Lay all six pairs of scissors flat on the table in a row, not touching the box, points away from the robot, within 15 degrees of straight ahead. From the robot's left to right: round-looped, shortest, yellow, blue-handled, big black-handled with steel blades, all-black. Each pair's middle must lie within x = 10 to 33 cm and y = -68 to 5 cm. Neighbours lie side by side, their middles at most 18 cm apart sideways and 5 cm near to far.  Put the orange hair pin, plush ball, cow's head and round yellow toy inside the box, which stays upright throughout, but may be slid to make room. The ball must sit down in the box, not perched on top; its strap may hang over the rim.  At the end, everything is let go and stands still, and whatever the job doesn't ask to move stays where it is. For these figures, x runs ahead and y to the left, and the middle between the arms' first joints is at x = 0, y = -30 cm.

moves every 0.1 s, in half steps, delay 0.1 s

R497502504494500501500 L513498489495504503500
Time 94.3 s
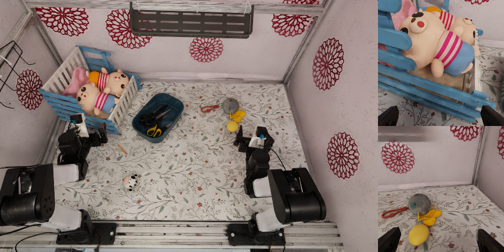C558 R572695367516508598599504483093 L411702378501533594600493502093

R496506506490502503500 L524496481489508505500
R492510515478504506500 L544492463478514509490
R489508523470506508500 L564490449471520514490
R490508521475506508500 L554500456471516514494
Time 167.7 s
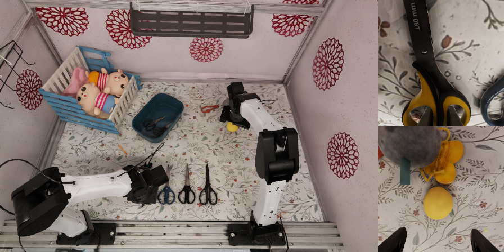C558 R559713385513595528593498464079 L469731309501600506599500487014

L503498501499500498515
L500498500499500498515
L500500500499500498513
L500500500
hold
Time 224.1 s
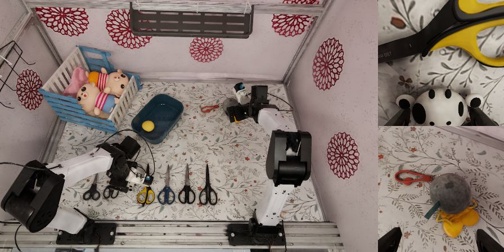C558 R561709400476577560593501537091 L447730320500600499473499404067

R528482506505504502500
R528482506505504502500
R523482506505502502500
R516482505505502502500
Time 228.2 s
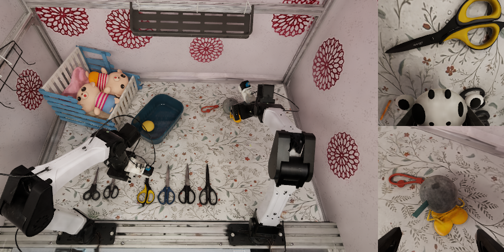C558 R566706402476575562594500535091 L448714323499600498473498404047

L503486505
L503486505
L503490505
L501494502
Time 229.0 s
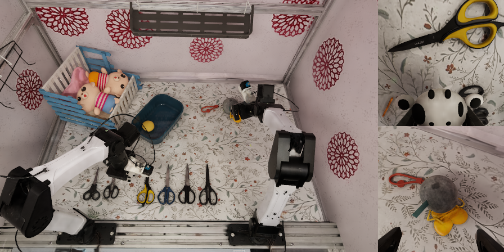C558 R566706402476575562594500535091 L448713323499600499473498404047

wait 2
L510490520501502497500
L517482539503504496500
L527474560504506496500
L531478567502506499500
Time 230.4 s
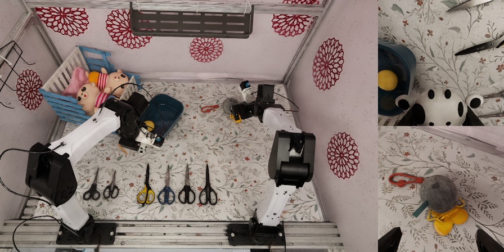C558 R566706401476575562594500535091 L460701350506600508467509406047

L534510573500508500500
L526516558500506500500
L525520555497506499500
L526520558497508499500
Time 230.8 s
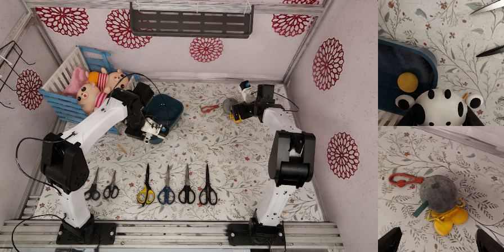C558 R566706401476575562594500535091 L465701360508599510464512407047

L536518578501508497500
L525522555
L524534548496506502500
L525542550496506502500
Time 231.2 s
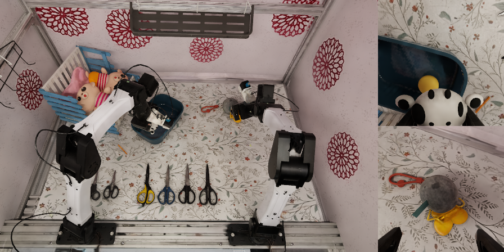C558 R566706401476575562594500535091 L469701371510599512461515409047

L529544559496506502500
L520574541487504506500
L512594519478502511500
L504588503478502511500
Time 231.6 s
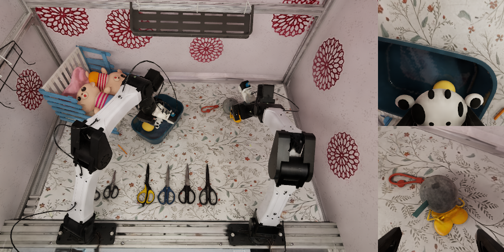C558 R566706401476575562594500535091 L473707380510599511459514410047

L502588495478502511500
L501576493482500509500
L503564496485500505500
L504564496488500504500
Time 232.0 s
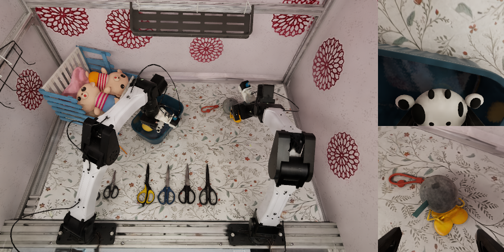C558 R566706401476575562594500535091 L473716380506600503458506409047

L504560496491500504500
L503558496495500503500
L502556495495500503500
L502558495493500504500
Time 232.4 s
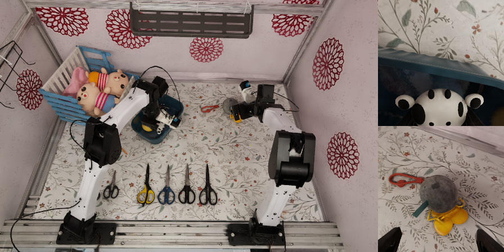C558 R566706401476575562594500535091 L473720380505600502458504409047

L504552498
L504552498
L503558496
L502562495495500503500
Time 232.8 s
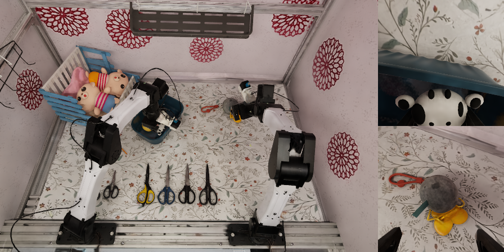C558 R566706401476575562594500535091 L474721380506600502458504409047

L502556495495500503500
L502550495495500503500
L502542495
L502540495495500503500
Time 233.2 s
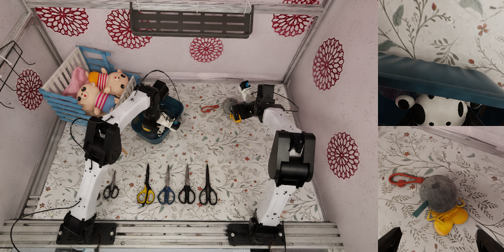C558 R566706401476575562594500535091 L474723380506600503458505409047

L500540491493500504500
L501536493493500504500
L501524493
L501512497
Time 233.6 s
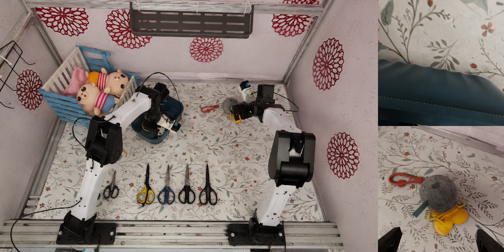C558 R566706401476575562594500535091 L474728379504600499458501409047

L502500499
hold
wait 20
L497476499
L497454499
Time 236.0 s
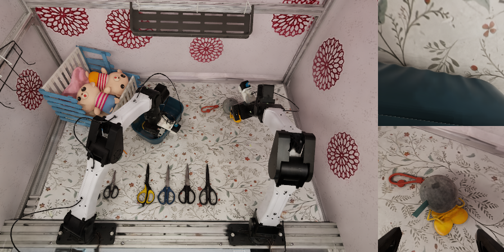C558 R566706401476575562594500535091 L473728379504600499459501409047

L496412500509500496500
L494384496514500493500
L471372481518504491500
L454360474522508491500
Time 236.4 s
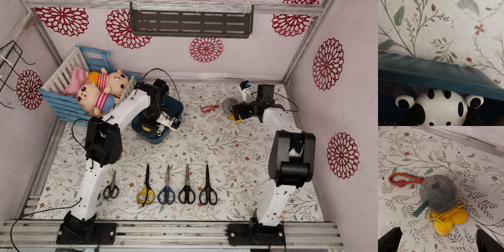C558 R566706401476575562594500535091 L473717379506600503459505409047

L430400463515512495500
L420446464507516501500
L417492463499518507500
L441508475498516505500
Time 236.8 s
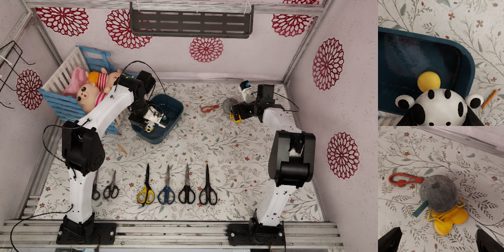C558 R566706401476575562594500535091 L461705373507600506456508411047

L443506475501518506500
L436496474505520506500
L423492466505522506500
L437488480507518505500
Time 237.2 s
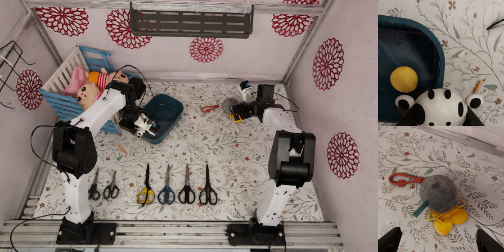C558 R566706401476575562594500535091 L452708366504600500450502413047

L440496483507518505500
L446508482506518508500
L443516475504518509500
L446510482504516509500
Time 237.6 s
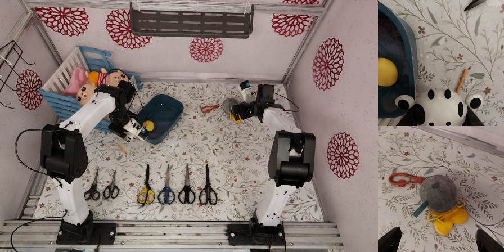C558 R566706401476575562594500535091 L443710362501600498445499416047

L454504489507516505500
L463502494507514505500
L470504493507512505500
L475502494507510505500
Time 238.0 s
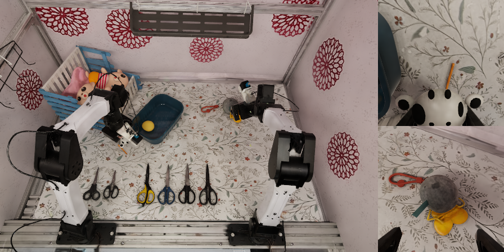C558 R566706401476575562594500535091 L438712360500600497441498419047

L477502494506510504500
L475502494506508504500
L475502494506508504500
L477502494504506504500
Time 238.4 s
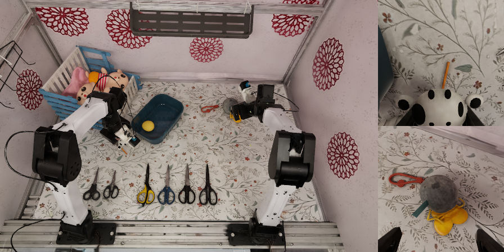C558 R566706401476575562594500535091 L436714359499600497440497420047

L482498495506506504500
L486494498506506504500
L487492497506506504500
L488492499506504504500
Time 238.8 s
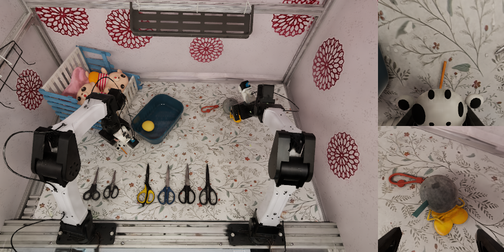C558 R566706401476575562594500535091 L435715359498600497439497421047

L488492499506504504500
L487492497506504504500
L490492498
L493494499
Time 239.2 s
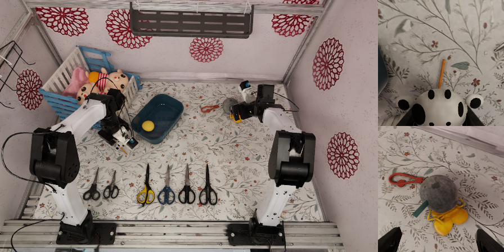C558 R566706401476575562594500535091 L434714358497600499438498422047

hold
hold
hold
hold
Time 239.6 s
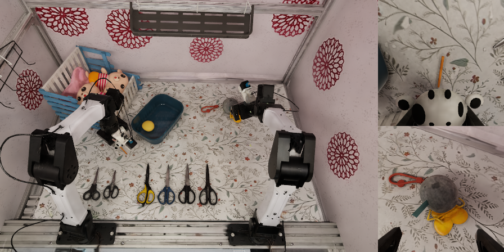C558 R566706401476575562594500535091 L433713359497600500437498422047

hold
L509482505501498497500
L518464509502496495500
L551444526505492491500
L582428540507490488500
L598450541504488485500
L603486532496488487500
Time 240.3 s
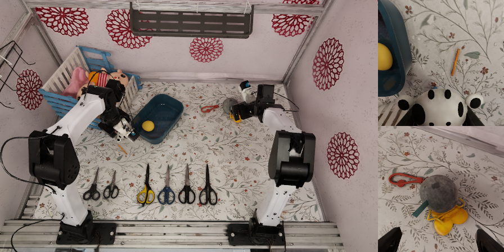C558 R566706401476575562594500535091 L441702367501599511439509422047

L594512523489486487500
L564516513489488492500
L567510518493488490500
L574506524497488490500
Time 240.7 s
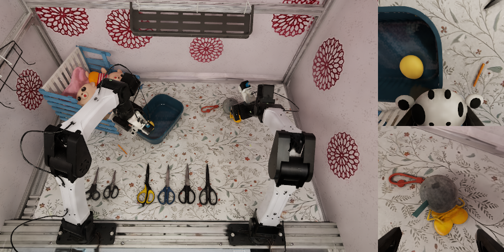C558 R566706401476575562594500535091 L452702371504599509442510419047

L591508535498488487500
L575514521496492491500
L571528521494490492500
L569540522492490493500
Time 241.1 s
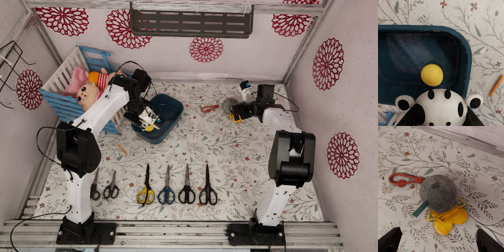C558 R566706401476575562594500535091 L462702376507599512445514418047

L571542525492490493500
L561566515487492497500
L542582504482494500500
L529576499483496502500
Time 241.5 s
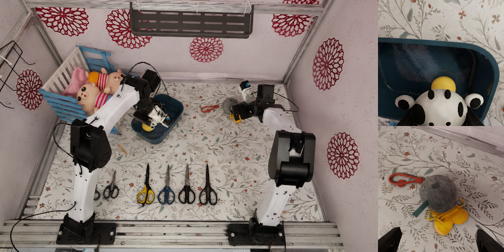C558 R566706401476575562594500535091 L469709380507599509447512416047

L524572499485496501500
L524562499489496501500
L523548502493498499500
L526546503
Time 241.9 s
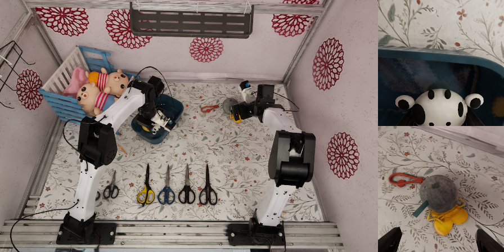C558 R566706401476575562594500535091 L470718379505600503447505415047

L523546502
L523546502
L521544497
L520546495495498498500
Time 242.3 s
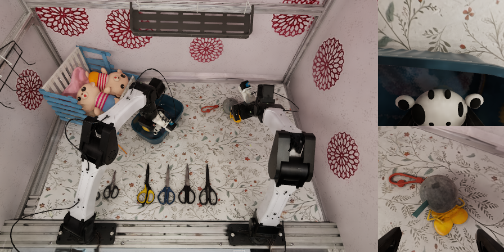C558 R566706401476575562594500535091 L470720381505600505447507415047

L519546493495498498500
L519548493495498498500
L520548495495498498500
L521544497495498498500
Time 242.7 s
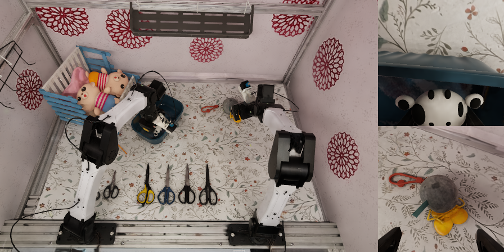C558 R566706401476575562594500535091 L471723380505600505448507415047

L520540495495498498500
L516536492493498499500
L516534492493498499500
L516530492493500499500
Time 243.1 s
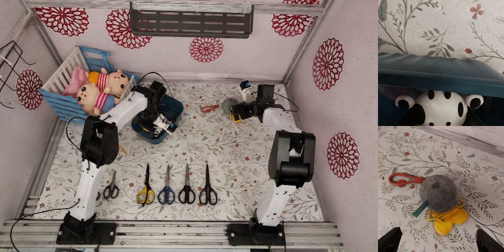C558 R566706401476575562594500535091 L471724381506600505448507415047

L516530492493500499500
L516530492493498499500
L516524492
L514510497
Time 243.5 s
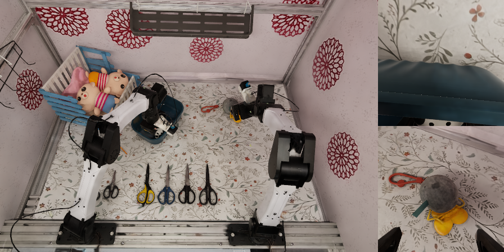C558 R566706401476575562594500535091 L472729379505600501448504415047

L508496503
L504492504
L500494504
L499496503
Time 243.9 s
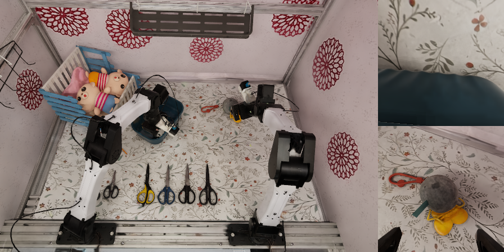C558 R566706401476575562594500535091 L473729379506600501448504414047

L499498503
L499498503
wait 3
L498500501500500500515
L498498501500502500515
L498500501500502500509
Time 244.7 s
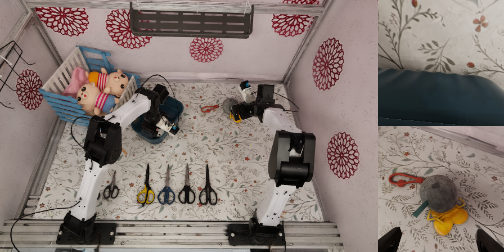C558 R566706401476575562594500535091 L473728380506600502449505414061

hold
hold
hold
L498478496
L496456496
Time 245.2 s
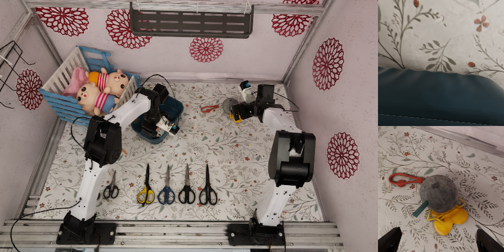C558 R566706401476575562594500535091 L473728380506600502448505414061

L493414495505500497500
L490384489509500496500
L467368474511502495495
L448352467515504495495
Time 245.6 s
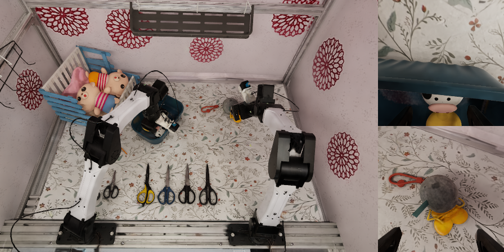C558 R566706401476575562594500535091 L473719380507600504448507415059

L426390458511506499492
L411442450502508504492
L406490446494510510492
L432506462494508510495
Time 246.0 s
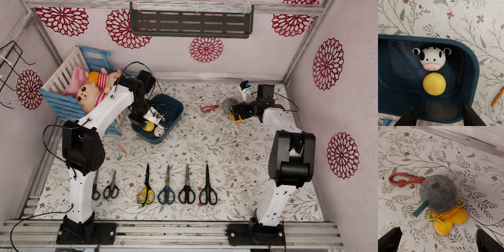C558 R566706401476575562594500535091 L461705373508599507447510416048

L438502468497510508492
L433492468502510508492
L415492459501510511492
L430486472504508509495
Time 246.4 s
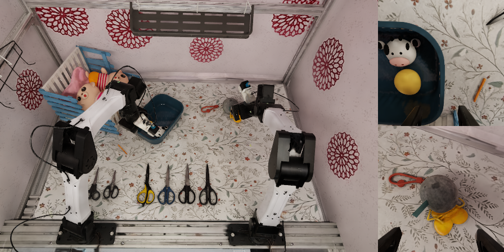C558 R566706401476575562594500535091 L452708367504600501443503418038

L437494475504508509492
L444504476504510507492
L441510471502510508492
L442508477502508508495
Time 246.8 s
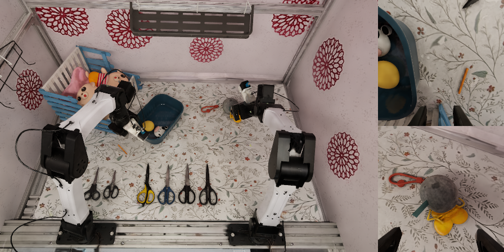C558 R566706401476575562594500535091 L443710363502600499441500419027

L452500484504506509500
L463500487505506506495
L469500486505506506495
L471500487505504506500
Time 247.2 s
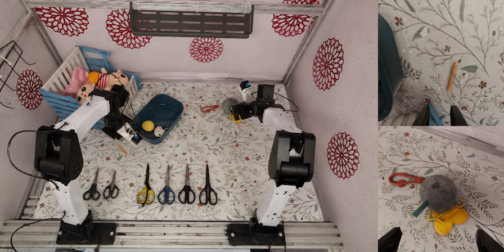C558 R566706401476575562594500535091 L438712361500600498439499421020

L472500489505504506500
L473498491504502507500
L473498491503502505500
L473498491503502505500
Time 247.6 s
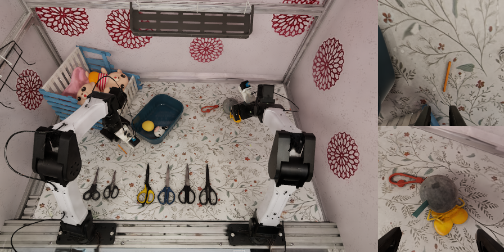C558 R566706401476575562594500535091 L436714360499600498438498421020

L477496489503502505500
L481492489503502505500
L485490492504502504500
L487488491
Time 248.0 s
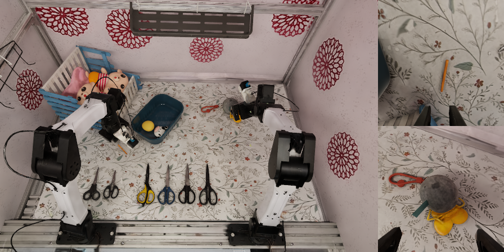C558 R566706401476575562594500535091 L435715360499600498438498422020

L487488491
L487488491
L488490495
L492496497
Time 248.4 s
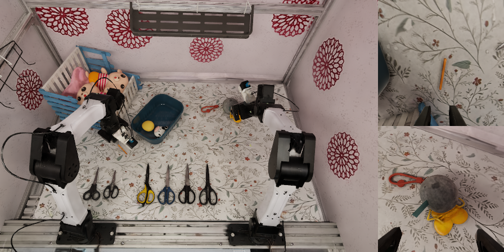C558 R566706401476575562594500535091 L434713359498600500437499422020

L495500498
L498502496
hold
hold
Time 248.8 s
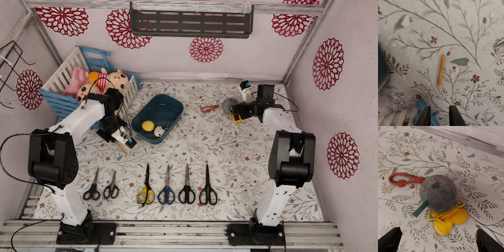C558 R566706401476575562594500535091 L433713359497600500437498422020

hold
hold
L502520499
L504540498
L505556497
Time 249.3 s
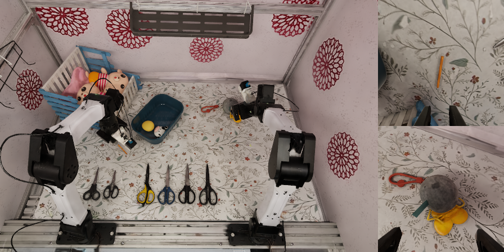C558 R566706401476575562594500535091 L433715358497600499437497422020

L506560504
L509556509
L510548511
L510546511
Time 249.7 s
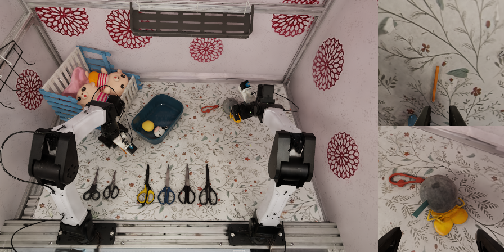C558 R566706401476575562594500535091 L433722357497600500437498422020

L506544508
L505542506
L504536504
L506534504
